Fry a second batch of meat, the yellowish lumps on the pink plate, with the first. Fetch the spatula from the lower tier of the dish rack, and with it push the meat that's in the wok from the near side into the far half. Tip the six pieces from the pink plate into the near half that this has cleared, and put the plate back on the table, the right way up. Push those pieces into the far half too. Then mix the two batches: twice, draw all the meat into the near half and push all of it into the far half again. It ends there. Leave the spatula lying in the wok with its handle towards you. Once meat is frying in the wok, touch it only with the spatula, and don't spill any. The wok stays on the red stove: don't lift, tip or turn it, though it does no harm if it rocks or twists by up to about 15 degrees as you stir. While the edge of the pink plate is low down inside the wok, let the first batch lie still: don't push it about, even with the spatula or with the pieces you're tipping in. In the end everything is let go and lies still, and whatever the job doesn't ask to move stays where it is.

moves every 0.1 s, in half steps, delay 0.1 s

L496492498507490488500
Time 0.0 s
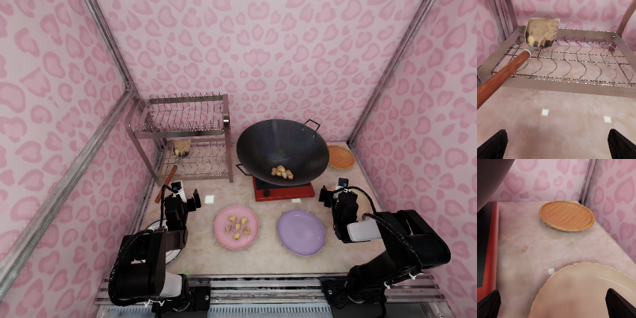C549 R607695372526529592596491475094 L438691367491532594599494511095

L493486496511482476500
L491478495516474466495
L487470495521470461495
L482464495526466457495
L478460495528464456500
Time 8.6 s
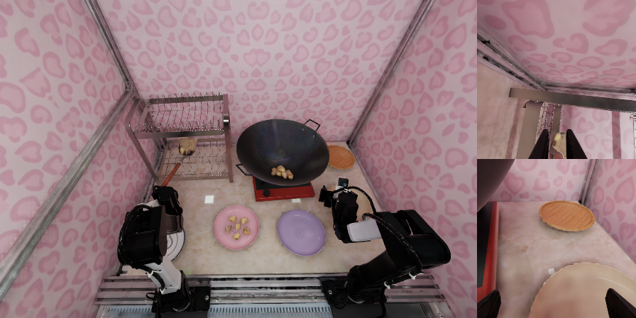C549 R607695372526530592596491475094 L404688370434521572487402516018

L520364484519510519490
L527362480517512523490
L529372479514512524490
L529376475511514526490
L527378471508516527490
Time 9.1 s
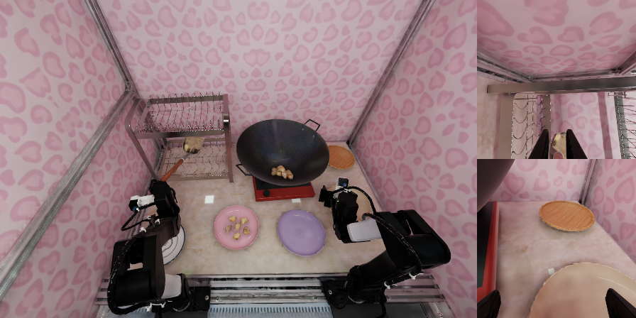C549 R607695372526530592596491475094 L409670367440515578503402522018

L521388473509512525490
L520380472510514528490
L518374471509514530490
L512378477514512525490
L513360475514514528490
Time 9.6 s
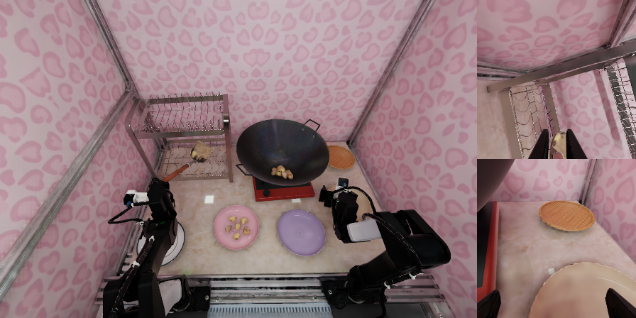C549 R607695372526530592596491475094 L415660361449516585524408531018

L508352473515514531490
L503368474518510526490
L504362468516512529490
L507362465512514532490
L505376471514510525490
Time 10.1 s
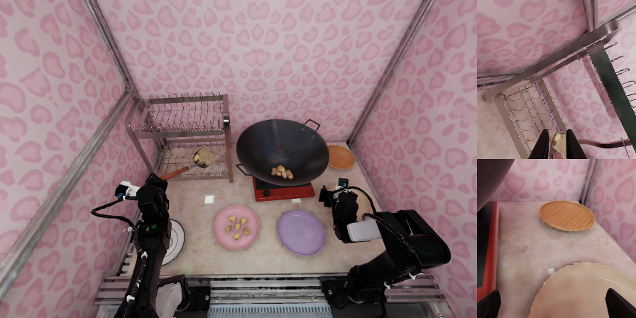C549 R607695372526530592596491475094 L418648357458515590543416534018

L510364465516512529490
L515362460514516533490
L510376465514512528490
L516366458518514530490
L526366457516516534490
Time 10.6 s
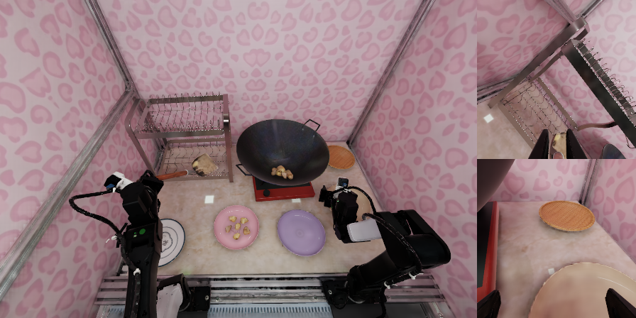C549 R607695372526530592596491475094 L420636352466516593559427534018

L521378461516514529490
L527370458520516531490
L533368456519516533490
L532376458520516531490
L540370456521518532490
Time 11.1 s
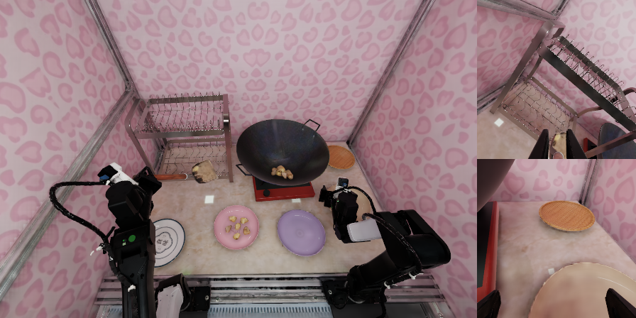C549 R607695372526530592596491475094 L425623346477515596576441527018

L545370454523518533490
L542380459522518530490
L548376458524520531490
L554376459524522531490
L552384462526520528490
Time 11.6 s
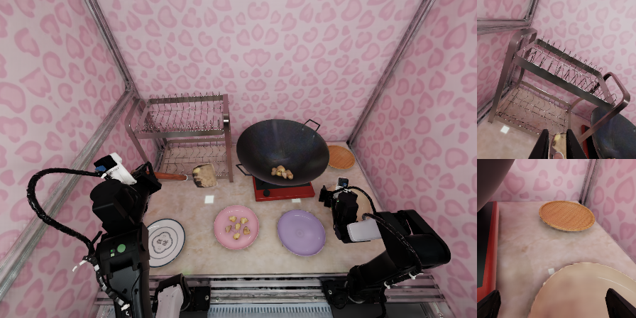C549 R607695372526530592596491475094 L433611340489513599588455515018

L557384467528522529490
L556388471529524527490
L548394474528520524490
L553386474532522524490
L556386476533524523490
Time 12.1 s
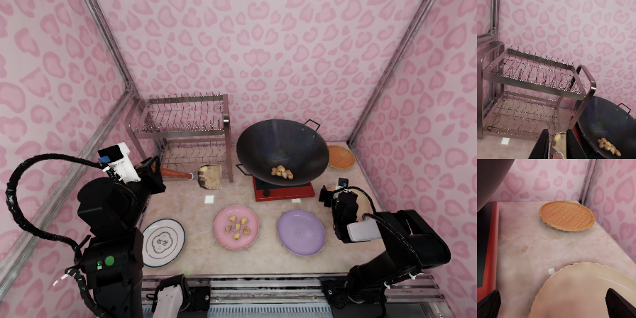C549 R607695372526530592596491475094 L444599335505508600595467497018

L550394479532522520490
L553390481533524518490
L558390481536524517490
L552394483535522515490
R518478492498494499493 L560392485539526512490
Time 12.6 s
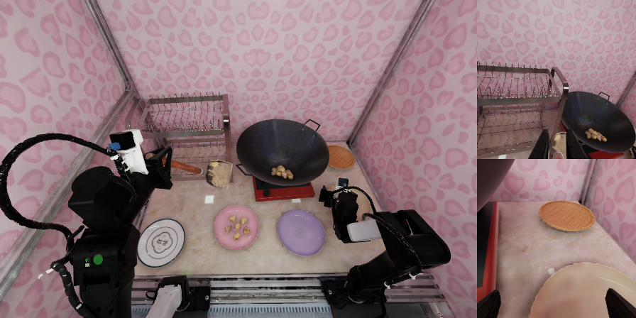C549 R607695372526530592596491475094 L458588334528504596595481473018

R536456483499486497493 L567392489541528513490
R540438476499480497489 L576392493543530512490
R525442475497474496493 L578390494546530511490
R501474478490470497500 L557394495546520507490
R488490484486466497493 L556398496547518505490
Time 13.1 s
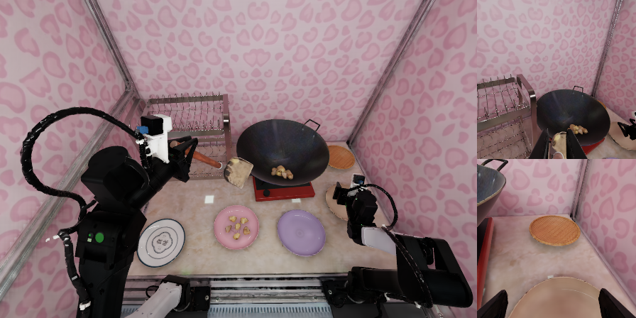C549 R616683369523525594597491478081 L475583337551503586586493449018

R483484489488466498493 L560402498547518505490
R481468492492466498500 L564402500548518503490
R477454497496464498492 L562412506546514502490
R472454496496462500492 L562420511546512502490
R471458495493460501500 L562424511546510502490
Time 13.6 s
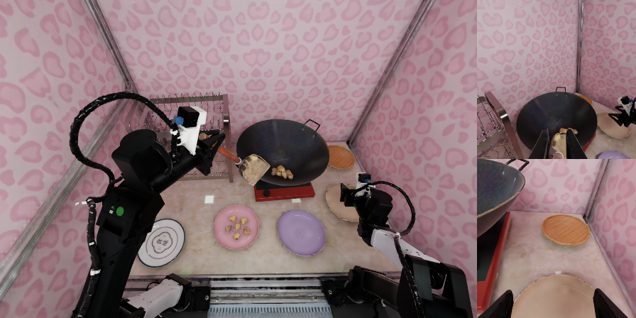C549 R616679366508530595599490495070 L493582339568504573573506432018

R472470496493468501500 L535418507543502496490
R469470495495468502493 L533422511543500496490
R468468492495466502493 L535424510543500496490
R471456491495464502500 L549430515546502500490
R474456493500470500500 L538428514541500495490
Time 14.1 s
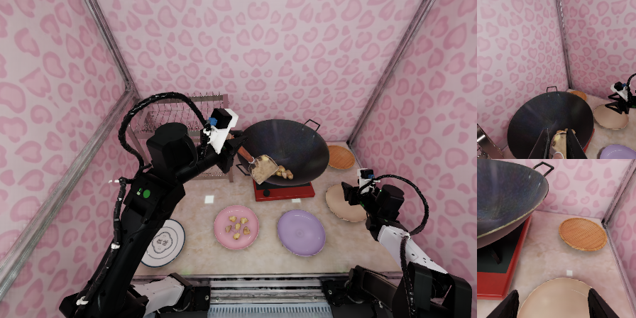C549 R613674366491534594599492513061 L506587343576508565563518424018

R472456489500470500492 L536436517540498497490
R469460486496468503492 L536438517540498497490
R474450486496466503495 L547442519544500499490
R477454488499472502500 L534436516541498492490
R475462484498470504492 L538452523539496496490
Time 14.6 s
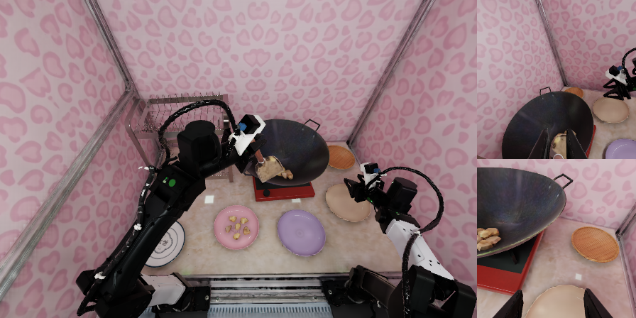C549 R611665365476534591596493528054 L519592345580512558553530421018

R472470480497468505493 L544472533536496501490
R475460480497466505500 L555488541535496507490
R476466485497472505500 L542476532531496501490
R473466483498470508492 L538470527534494500490
R472468480497468510492 L536466526537494499490
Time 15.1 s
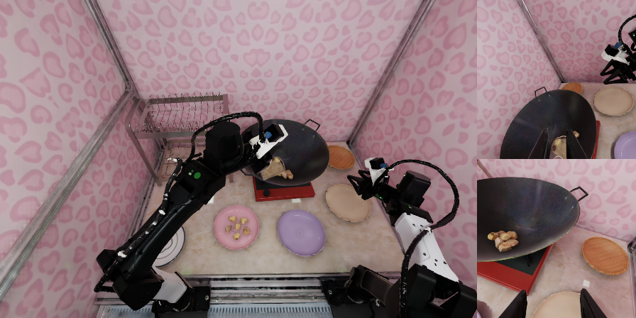C549 R609658364463533587591494541045 L530601349582519554543541420018

R475462480497466510500 L546474529539496503490
R476466480500472509500 L538468530536494497490
R473466479501472512492 L539472533537494499490
R470464475500470513492 L539472533539494499490
R474452477501468514500 L549480536542496502490
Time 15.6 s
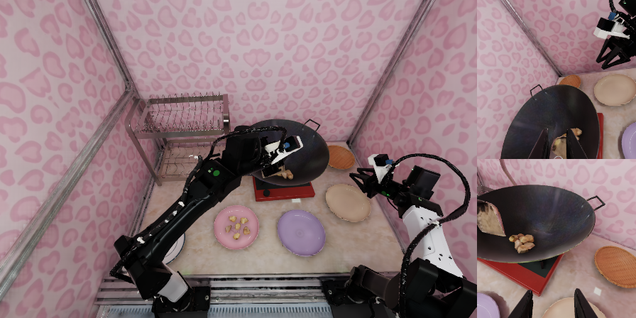C549 R606652362449532580584498554034 L539610351582526551533552421018

R476460480502472513500 L538470534538494498490
R478476481501480510500 L540478535537494499490
R480492482498486508500 L539480537538494500490
R486494488499490506500 L544482537542496502490
R490492490499492506500 L537480536538494500490
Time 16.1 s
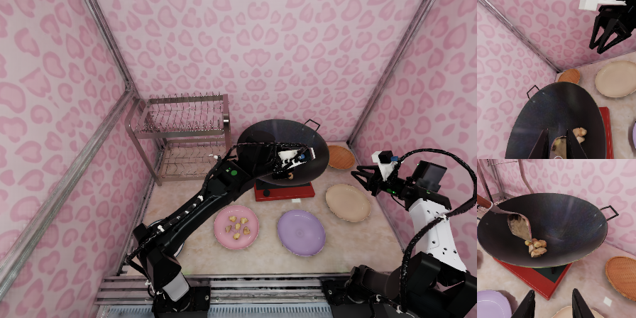C549 R604647360440529575578500563032 L548620353581531550522562425018

R492490493500494504500 L532480538534494500490
R494490494500496504500 L525476534530492498490
R497494496 L523470533530492496490
L521458528531492494490
L519454528530492491490
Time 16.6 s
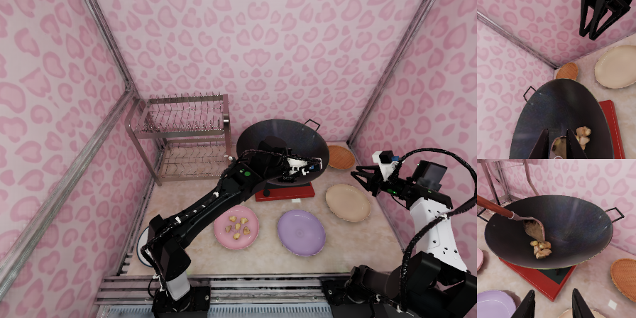C549 R603646359437528573576502565032 L554630356579536549512570429018

L516450529528492490490
L514446528527492487490
L514442528526492485490
L514440528526490485490
L516442529526490485490
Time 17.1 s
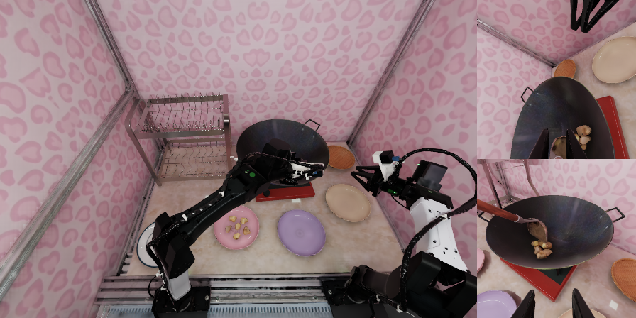C549 R603646359437528573576502565032 L557634356578539548507572431018

L514440528525490484490
L511436526523490483490
L506432526521490482490
L507428524522490480490
L507428524522490480490
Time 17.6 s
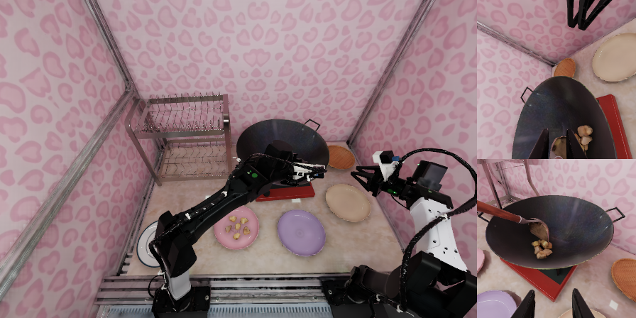C549 R603646359437528573576502565032 L558636357578540549505574432018

L507428524522490480490
L506430523521492482490
L504432518519494481490
L505442512516496484490
L503460506511498488490
